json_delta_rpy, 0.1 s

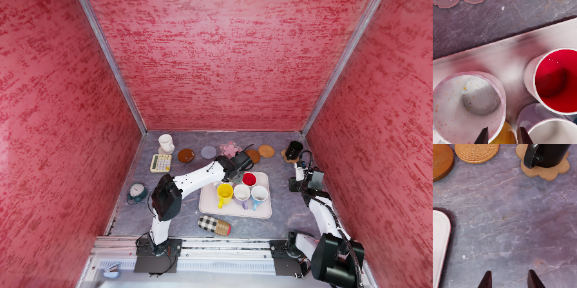R 294 -356 111, 70 0 -72, 0 -100 0, 32. L 298 -42 141, 39 -15 -91, -36 -93 1, 29. Camera -149 37 928, 64 1 -76, 1 -100 0

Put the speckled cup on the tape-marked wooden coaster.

{"right": {"grip": 0.33}, "left": {"position": {"x": 0.5, "y": 0.2, "z": 0.2}}}
